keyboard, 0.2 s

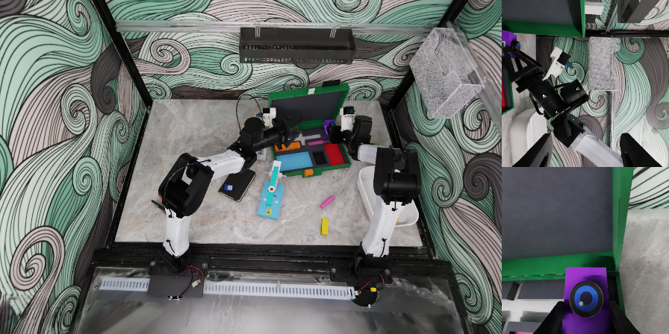R 336 887 706, -28 50 82, 96 21 19, 40. L 156 711 576, 91 -1 42, -1 -100 0, 61. Camera 956, -1 86 51, 100 1 0

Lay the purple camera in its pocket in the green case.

R> x13 L> r1
